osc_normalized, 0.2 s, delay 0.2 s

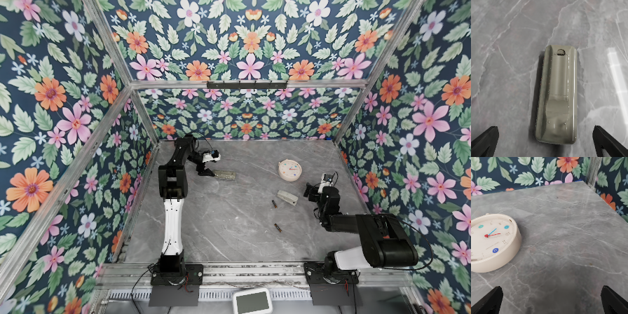R 357 -334 80, 89 -19 -42, -22 -98 -3, 95. L 499 191 51, 0 -69 -72, -100 4 -3, 91. Camera -127 73 901, 64 0 -77, -1 -100 0

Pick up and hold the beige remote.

[0.000, 0.000, 0.000, 0.000, 0.000, 0.000, -1.00, -0.003, 0.001, -0.006, -0.002, 0.006, 0.000, -0.89]
